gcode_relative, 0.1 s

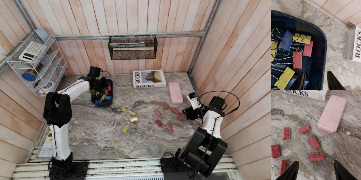R 280 -403 134, 66 25 -71, 34 -94 -2, 62. L 532 138 109, 57 -27 -78, 22 -86 45, 37. Camera -142 -72 857, 64 -1 -77, -4 -100 -2

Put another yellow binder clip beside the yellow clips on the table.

T1 G91 G1 X0.0 Y0.0 Z0.0 A0.0 B0.0 C0.0 S62.0
T2 G91 G1 X4.3 Y2.4 Z-0.5 A0.6 B-0.2 C-0.6 S37.1
